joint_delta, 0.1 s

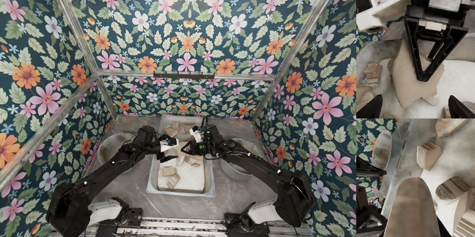R joints 37 84 64 -24 -27 36, 276 0 212, 22 75 -62, 33 -66 -68, 37. L joints -26 70 50 -16 36 42, 271 61 230, 32 -81 -49, -94 -19 -30, 82. Camera -118 34 865, 69 2 -72, 4 -100 1

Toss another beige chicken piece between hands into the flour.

R502515502513489502499 L498503497502502502499
